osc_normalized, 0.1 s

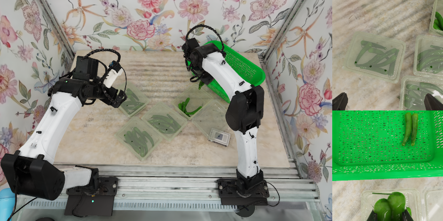R 455 -176 166, 36 -38 -85, -77 -64 -4, 26. L 317 211 230, 51 -33 -80, -55 -84 -1, 89. Camera -148 13 885, 51 0 -86, 1 -100 1

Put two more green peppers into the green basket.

[0.064, -0.045, 0.056, 0.004, -0.006, 0.039, 0.48, 0.000, 0.000, 0.000, 0.000, 0.000, 0.000, -0.93]
